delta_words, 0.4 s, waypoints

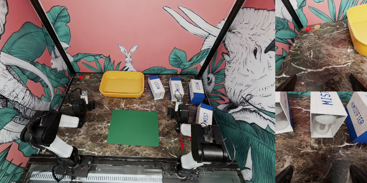R 278 811 465, 15 54 83, 99 -12 -10, 95. L -375 791 523, -20 40 90, 97 23 11, 95. Camera 878, 0 80 60, 100 0 0

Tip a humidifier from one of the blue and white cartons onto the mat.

R left 85 up 71 away 103 tipnear 28 ccw 13 tipleft 3
